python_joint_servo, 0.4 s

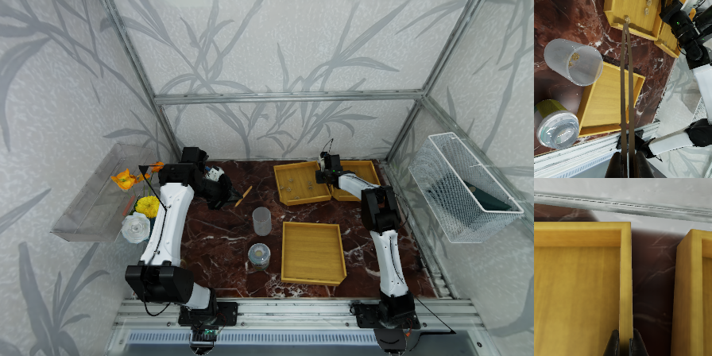R joints 13 141 108 -12 3 2, 618 -169 25, 69 11 -71, 16 -99 0, 9. L joints 0 85 96 -82 41 -32, 288 191 297, 24 -65 -72, 30 -65 69, 8. Camera -125 69 888, 64 4 -76, 2 -100 -3
right.servo_j([0.230, 2.462, 1.890, -0.203, 0.047, 0.034])
right.gripper.move(0.009)
left.servo_j([-0.002, 1.475, 1.681, -1.427, 0.709, -0.558])
left.gripper.move(0.008)

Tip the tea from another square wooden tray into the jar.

right.servo_j([0.246, 2.441, 2.188, -0.504, 0.062, 0.017])
right.gripper.move(0.000)
left.gripper.move(0.000)
